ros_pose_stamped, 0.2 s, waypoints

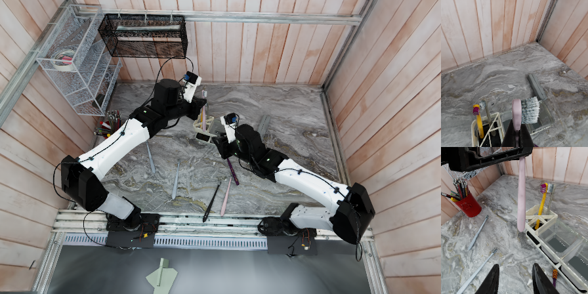R 261 -25 230, 64 64 -42, 59 -76 -25, 35. L 373 35 294, 65 -62 -44, -61 -77 18, 4. Camera -198 -47 961, 50 2 -87, 3 -100 0
right_pose: {position: {x: 0.2606, y: -0.0247, z: 0.2299}, orientation: {x: -0.817, y: -0.209, z: -0.463, w: 0.273}}
right_gripper: {position: 0.0351}
left_pose: {position: {x: 0.3734, y: 0.0353, z: 0.2942}, orientation: {x: 0.818, y: -0.231, z: 0.467, w: 0.245}}
left_gripper: {position: 0.0042}

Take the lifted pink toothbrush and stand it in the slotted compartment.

right_pose: {position: {x: 0.2498, y: -0.0441, z: 0.2023}, orientation: {x: -0.860, y: -0.202, z: -0.416, w: 0.217}}
right_gripper: {position: 0.0347}
left_pose: {position: {x: 0.4147, y: 0.0439, z: 0.3025}, orientation: {x: 0.798, y: -0.214, z: 0.528, w: 0.197}}
left_gripper: {position: 0.0000}
